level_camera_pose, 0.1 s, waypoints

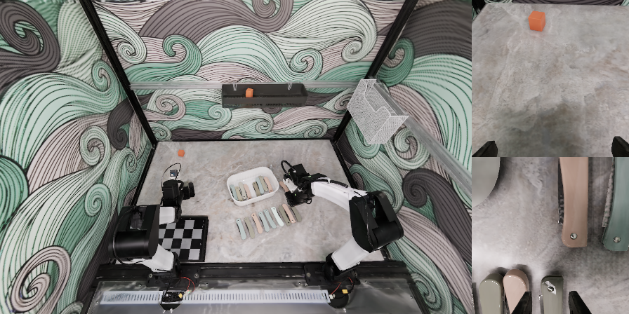R 262 839 426, -6 98 19, 95 -1 32, 31. L -278 813 502, -10 52 85, 99 -1 12, 93. Camera 876, -1 76 64, 100 1 0
R566710357494598519595499532031 L431703376490552585599499512093

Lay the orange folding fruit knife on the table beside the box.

R556692359494598518595500532034
